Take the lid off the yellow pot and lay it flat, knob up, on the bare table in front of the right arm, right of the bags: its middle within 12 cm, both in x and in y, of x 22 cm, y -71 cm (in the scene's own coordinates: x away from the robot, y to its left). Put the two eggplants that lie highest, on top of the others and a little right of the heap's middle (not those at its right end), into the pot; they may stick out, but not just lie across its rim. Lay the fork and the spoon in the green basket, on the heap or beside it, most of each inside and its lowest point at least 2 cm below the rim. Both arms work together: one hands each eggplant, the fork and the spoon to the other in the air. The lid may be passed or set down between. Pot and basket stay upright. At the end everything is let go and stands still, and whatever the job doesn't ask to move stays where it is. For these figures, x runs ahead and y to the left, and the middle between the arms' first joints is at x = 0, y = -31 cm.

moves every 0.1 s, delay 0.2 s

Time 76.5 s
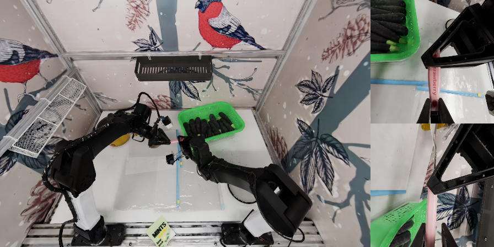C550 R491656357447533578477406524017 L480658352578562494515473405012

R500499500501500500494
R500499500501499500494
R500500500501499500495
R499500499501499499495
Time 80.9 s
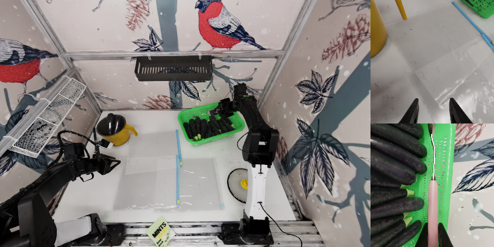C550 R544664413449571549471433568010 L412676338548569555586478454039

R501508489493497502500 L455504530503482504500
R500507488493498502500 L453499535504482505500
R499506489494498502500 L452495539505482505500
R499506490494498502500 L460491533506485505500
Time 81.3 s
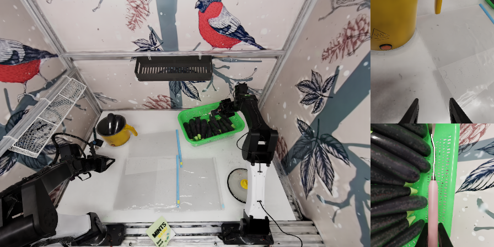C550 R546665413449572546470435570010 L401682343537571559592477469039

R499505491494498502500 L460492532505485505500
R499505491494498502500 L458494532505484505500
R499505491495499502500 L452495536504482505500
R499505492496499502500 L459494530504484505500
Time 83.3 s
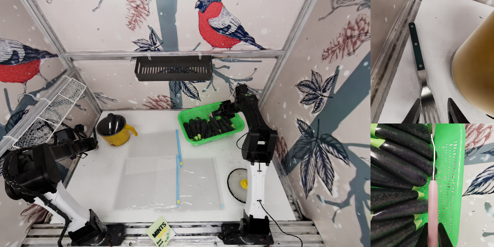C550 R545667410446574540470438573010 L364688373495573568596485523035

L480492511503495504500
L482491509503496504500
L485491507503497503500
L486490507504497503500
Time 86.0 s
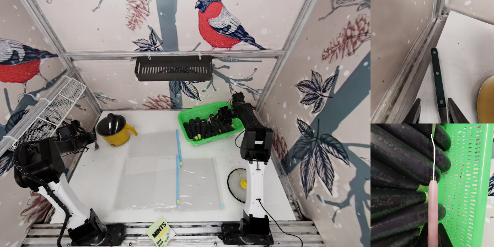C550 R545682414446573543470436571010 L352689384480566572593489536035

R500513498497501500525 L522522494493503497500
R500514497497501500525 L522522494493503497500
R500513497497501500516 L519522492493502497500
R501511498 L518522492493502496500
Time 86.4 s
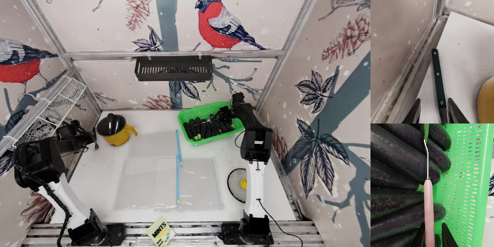C550 R545682415446573543470436571025 L352689384480566572593489536035

R501506500 L514521490494502496500
L508517490495501497500
R501497500 L505511492496500498500
R502495499 L502504496
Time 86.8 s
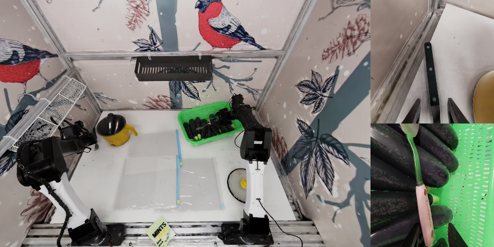C550 R545685414446574541470438572033 L356693384482568571593489535035

R504488498
R506481496
R507470492
R509458490 L500498501
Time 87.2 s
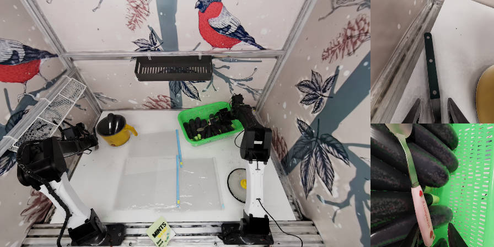C550 R545685414446574541470438573033 L357695382483571569593488535035

R506445488 L500498501
R503435488505500500500 L500498501
R500431489507499500500 L500498501
R498436489507499500500 L500498501
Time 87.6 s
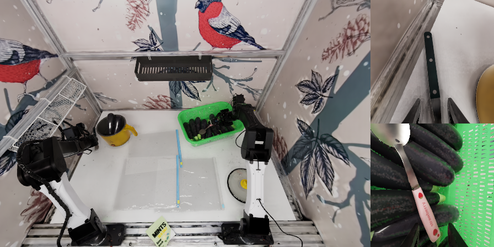C550 R547685411447576537471442576033 L357695382483571569593488535035

R496449488505499500500 L500498501
R495461488 L500498501
R495467488 L500498501
R496469489 L500498501
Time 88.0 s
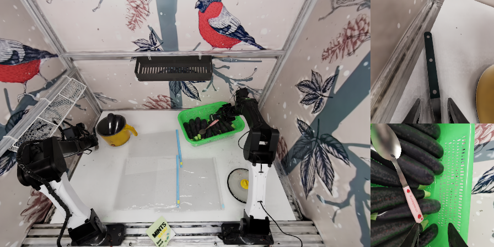C550 R547671409447574541471439574033 L357695382483571569593488535035

R496470490 L499498501
R496468490 L499498501
R495467490 L499498501
R494467490 L499498501
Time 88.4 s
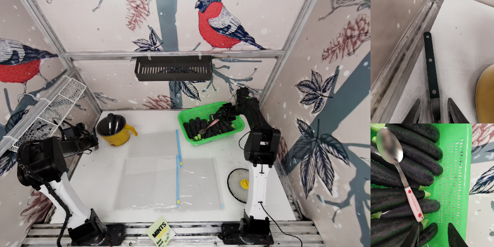C550 R547669407447574540471439574033 L357695382483571569593488535035

R494469490 L499498501
R494472491 L499498501
R494474492 L499498501
R495476493 L499498501
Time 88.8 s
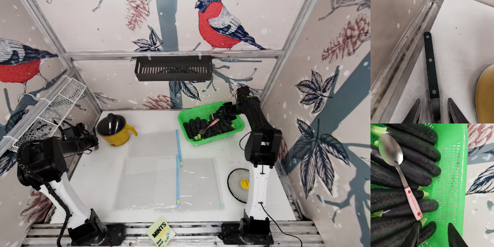C550 R547667407447574541471439574033 L357695382483571569593488535035

R495476494 L499498501
R496477495
R498484497
R500493499
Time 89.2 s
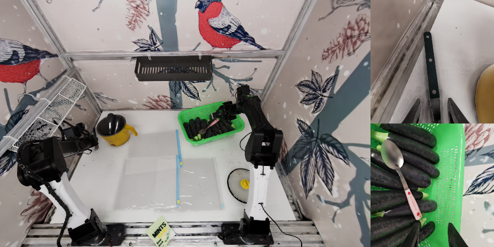C550 R546663405447574541471439573033 L357695382483571569593488535035

hold
R501505501
R501504501
R501504502
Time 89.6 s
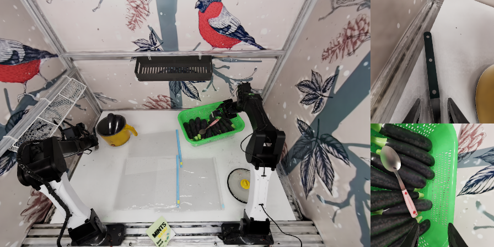C550 R545659404446573542471437572033 L357695382483571569593488535035

R501504502
R501504502
R501504502
R501504502
R501503502
R500503502
R500503502
R500503502
R500503501
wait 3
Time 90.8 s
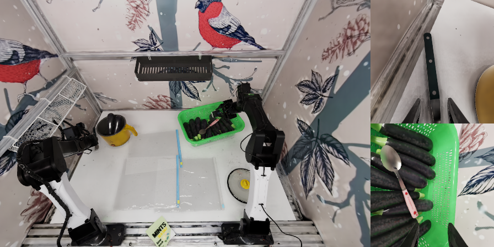C550 R545660405446573542471438573033 L357695383483571569593488535035

R498499497 L501501501500502499500
R495498494501500500500 L502503503500503498500
R488496484504500500500 L501505507500504498500
R480490474506500500500 L501509511500505498500
R473474468512500500500 L501515511499505498500
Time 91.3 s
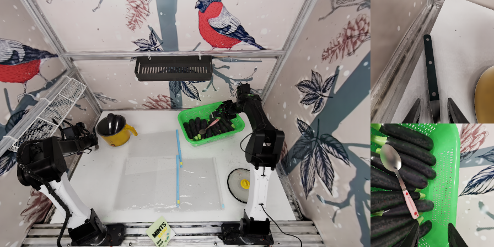C550 R545663404446574541471439573033 L356694383483570569593488535035

R470459472519501500500 L501521508498505499500
R472459476520501501500 L501522505497505499500
R474466478520502501507 L501519503497504499500
R475474478519503501507 L502515502498503499500
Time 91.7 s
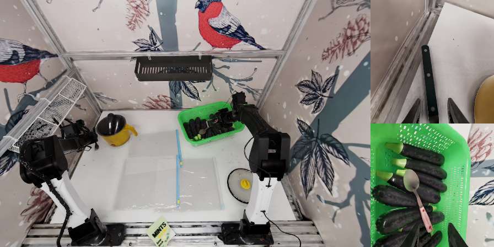C550 R537663391446573542471437572033 L355694388485569571594488533035

R474479473518503501500 L502514501498503499500
R480478482516503501500 L503515500498502499500
R480474483517503502500 L502515499498502499500
R480474482518503502500 L503515498498502499500
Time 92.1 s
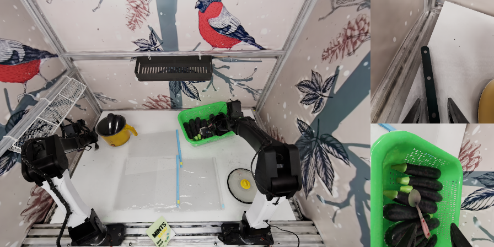C550 R528661380446567550471429564040 L355695389485569571594488532035

R475479472518503502500 L502514498498502499500
R479478479516503502500 L502514498498502499500
R481476481517503502506 L502514498498502499500
R481476480518504502506 L503512498
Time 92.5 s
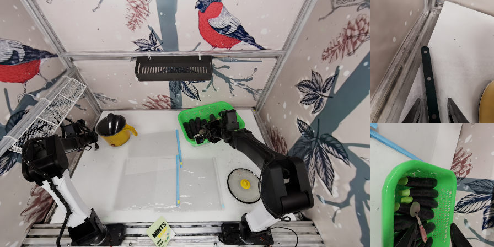C550 R520659372446561558472422556040 L354695389485569571594488532035

R478480472518504502500 L502506499
R481480478516504503500 L502504499
R483477480517505503500 L502503499499501499494
R483477480518506504500 L502503499499501499494
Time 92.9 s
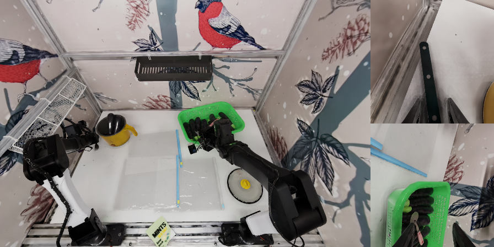C550 R512658362445555564472417547045 L355697389486570570595488531035

R480479474518505504500 L501503498499500499488
R480478474518505504505 L501502498499500499488
R483476477518506504505 L502501498499500499488
R490476484516506505500 L502499497499500499489
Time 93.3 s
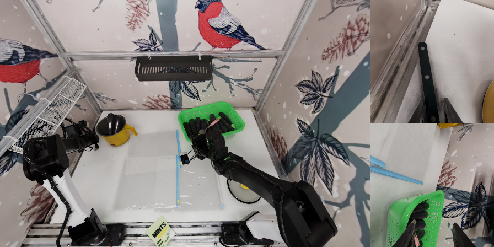C550 R506657354445548569472412539045 L355698389487570571595488530025

R496477490514506505500 L502497496499500499491
R502479498511506505500 L504493492499499499492
R504482501508505504500 L506490488499499499495
R504483501507503504500 L510486479499500499495
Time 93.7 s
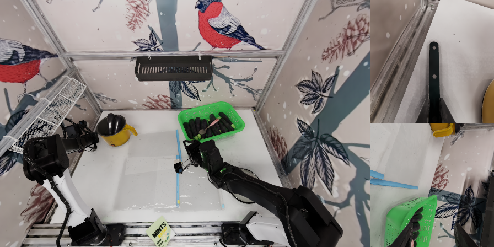C550 R499656346445540573473409530050 L355698389487570570595488529014

R504485500506502504500 L513483472499499500504
R503485499505502504500 L516480465
R503486499505502503500 L517477462501500501500
R502488499504501503500 L510478473
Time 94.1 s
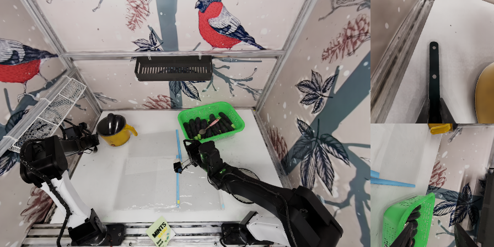C550 R499655347447538576474408528050 L358697385488571569595487529014

R501493499503501502500 L510476475504501502500
R500498499 L509475473505501502500
L511475467505501502500
L510472467506502503500
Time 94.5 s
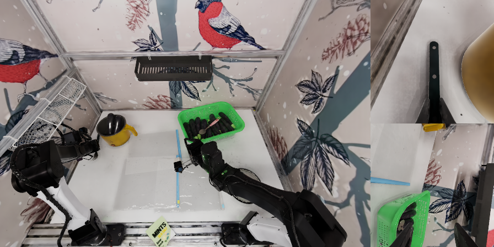C550 R500651347447533578477406524050 L365696372491574567595486529014

L510472468507503504500
L512474465506504504500
L507477478506503503500
L510478479506504503500
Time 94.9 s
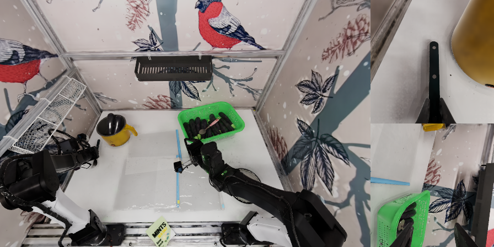C550 R500651347448533579477406524050 L370693359493574567595485527014

L515480475505506502500
L521481466504507501500
L526479467504509501500
L530479470504511500500
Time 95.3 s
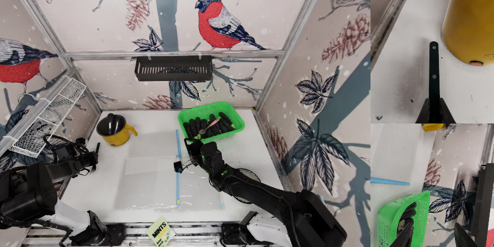C550 R500651347448533579477406524050 L374689351495572569596485522014

L532483473503512499500
L537484476502514498500
L541485478501515498500
L542486480501516498500
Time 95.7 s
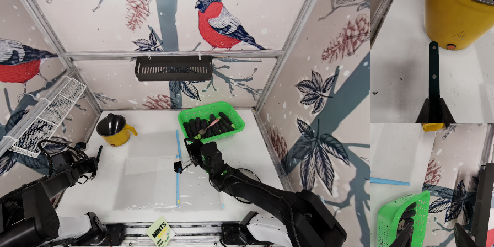C550 R500651347448533579477406524050 L383683342502570572598484512014

L547487484501518497500
L549488487500519497500
L548489489500519497500
L547488492501519497500
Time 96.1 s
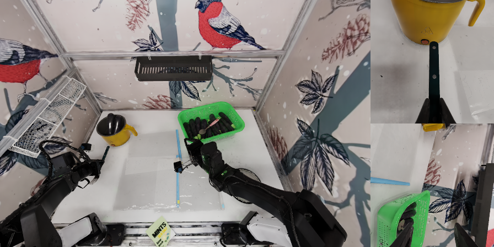C550 R500651347448533579477406524050 L394679338514568572598483497014

L546485496502519497500
L541484499503518497500
L541480505504518497500
L541477509505519497500
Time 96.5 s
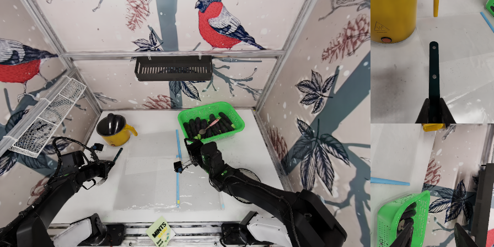C550 R500651347448533579477406524050 L409678336531569565595479477014

L538479509505518497500
L539481509504518497500
L540482510504519497500
L538482510504518497500
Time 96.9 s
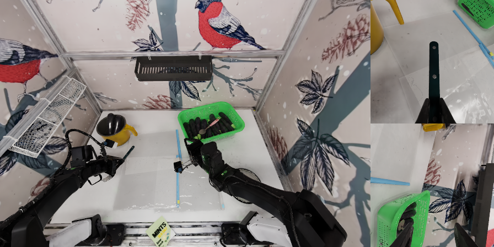C550 R500651347448533579477406524050 L422674338545567559588476459014

L538481511505518497500
L540481510505519496500
L538481509505518496500
L539481509505518496500
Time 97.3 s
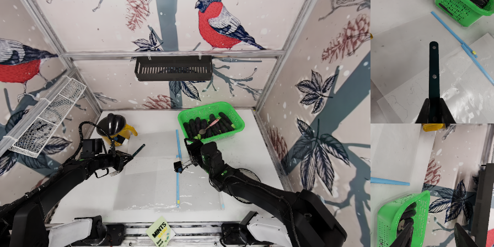C550 R500651347448533579477406524050 L434671341557566549578474443014

L541480509505519496500
L538481508504518496500
L539481508504519495500
L540481507504520495500
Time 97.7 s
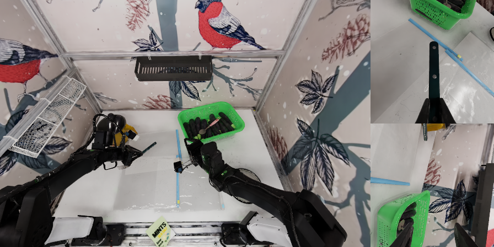C550 R500651347448533579477406524050 L446669345567563538565473429014

L538482505503519496500
L540481504503520495500
L540481503503520495500
L536483502502518495500
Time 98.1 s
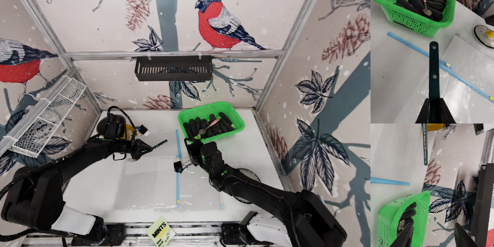C550 R500651347448533579477406524050 L458666349575561526550473418014

L533484500502517496500
L528485498501515496500
L525485498501514496500
L520487497501511496500
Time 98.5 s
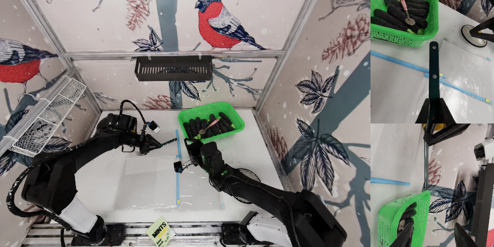C550 R500651347448533579477406524050 L469663352580558513535473410014

L516488496500509497500
L514489495500508497500
L513488496501508497500
L512489496501507497500
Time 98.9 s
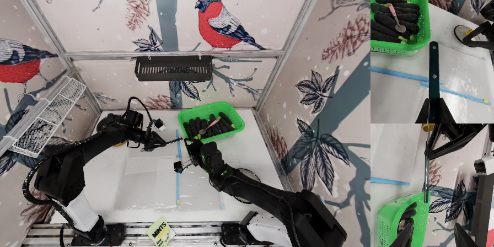C550 R500651347448533579477406524050 L475662353582557506525473407014

L511489496500507497500
L511489496500506497500
L511489496500506497500
L509490494500505497500
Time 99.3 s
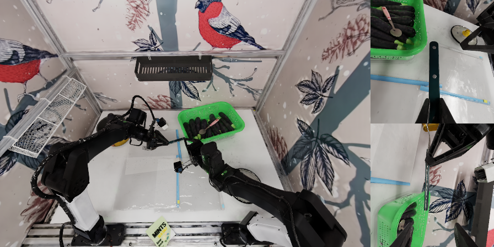C550 R500651347448533579477406524050 L478661354582557502520473406014

L507490494500504497500
L504490494500503498500
L504490495500502498500
L504490496500502498500
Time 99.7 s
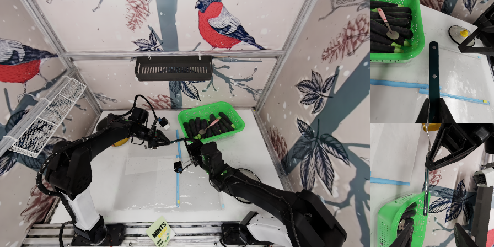C550 R500651347448533579477406524050 L479661354583556499517473405014

L503492496
L502493497
L500495498
L500496499
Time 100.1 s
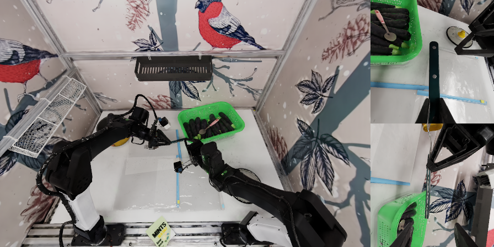C550 R500651347448533579477406524050 L480660353583555498516473405014

L500496500
L500496500
L500496500
L500496500
L500496500
L500497500
L500497500
L500497501
hold
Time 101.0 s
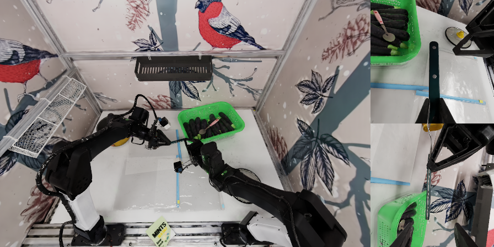C550 R500651347448533579477406524050 L480659352584555497515472405014

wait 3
R496497505502499502500
R492495509503499503500
R486500518503500503500
R481504526503500503500
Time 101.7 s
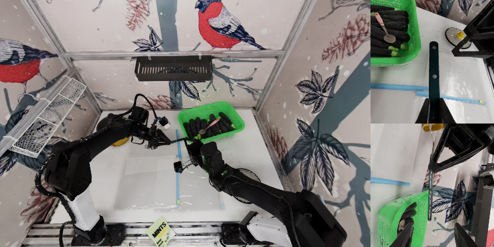C550 R500651347448533579477406524050 L480658353584555498515473405014

R480506528502500502500
R482506527
R487502521502500502500
R491500516
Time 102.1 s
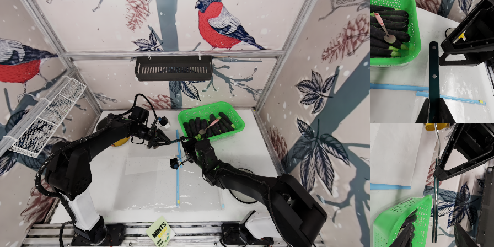C550 R495656353448534578476406525050 L481658353584555498515473405014

R496498510502500501500
R498498507
R499498506
R499499505
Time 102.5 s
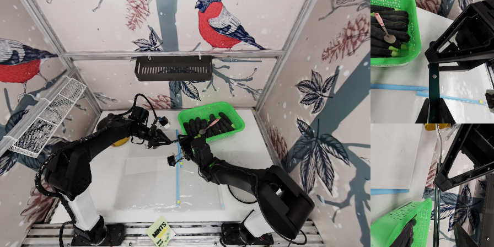C550 R492658356447534578476406525050 L481658353584555498515473405014

R499499505501500501494
R499499505501500501494
R499499505501500501488
R499499505501500501488
R499499505501500501488
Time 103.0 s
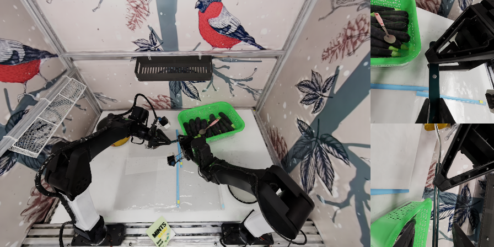C550 R492657356447534578477406525043 L481658353584555498515473405014

R500498504501500501488
R501498503501501500488
R501498501500500500488
R500500500500500500488
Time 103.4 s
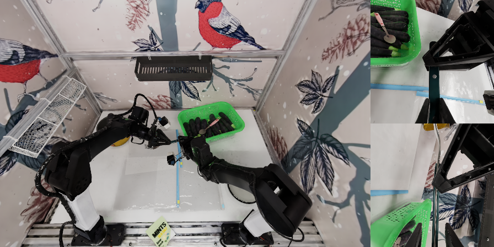C550 R492657357447533578477406524024 L481658353584555498515473405014

R501501500500500500490
R500501500500500499492
R500501499500500499495
R500501499500500499495 L500502499
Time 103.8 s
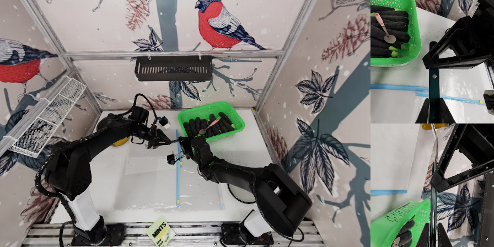C550 R492657357447533578478406524008 L481658353584555498515473405014

R500501499500500499495 L500502499
R500501499500500499495 L500502499
R500501499500500499504 L500502499500500500526
L500502499500500500526
L500502499500500500517
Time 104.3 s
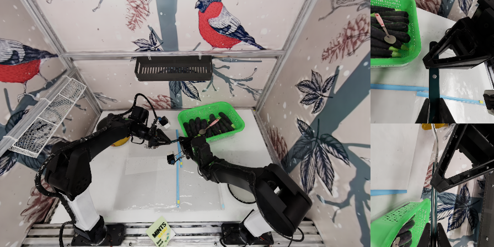C550 R492657358447532578478406524006 L481658353584554498515473405018

L499502499
L499502499
L499502499
R503503500 L498500499
